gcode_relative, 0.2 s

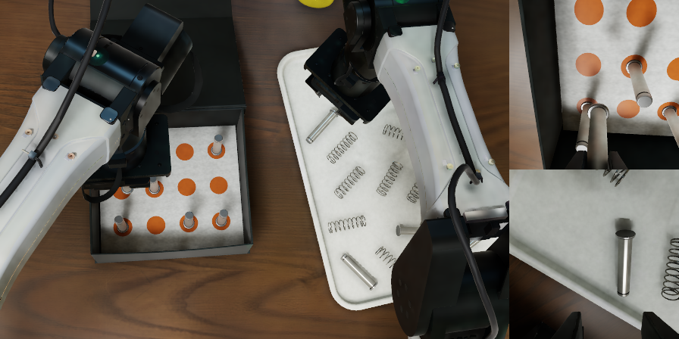R 450 -183 90, 3 6 -100, -67 -74 -6, 29. L 334 71 135, -7 2 -100, 9 -100 -3, 10. Camera 158 1 872, 24 -10 -96, 0 -99 11

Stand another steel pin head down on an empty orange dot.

T1 G91 G1 X-0.3 Y0.1 Z0.6 A0.2 B0.0 C0.0 S29.6
T2 G91 G1 X0.1 Y-0.1 Z1.0 A0.0 B0.1 C0.0 S0.0
